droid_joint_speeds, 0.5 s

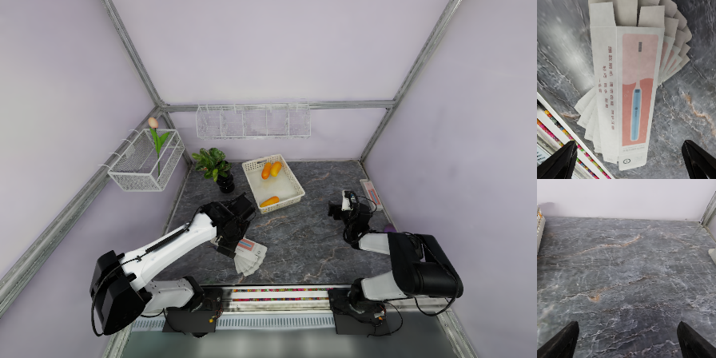R joints -3 89 22 43 -4 -3, 386 -319 82, 91 1 -41, 2 -100 2, 90. L joints -41 78 62 -69 -3 -110, 183 151 128, 7 -3 -100, 93 -36 8, 90. Camera -47 22 791, 64 1 -77, 1 -100 0

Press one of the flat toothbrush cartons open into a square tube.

[0.00, 0.00, 0.00, 0.00, 0.00, 0.00, 0.00, 0.11, 0.02, -0.28, 0.31, 0.06, 0.19, 0.00]
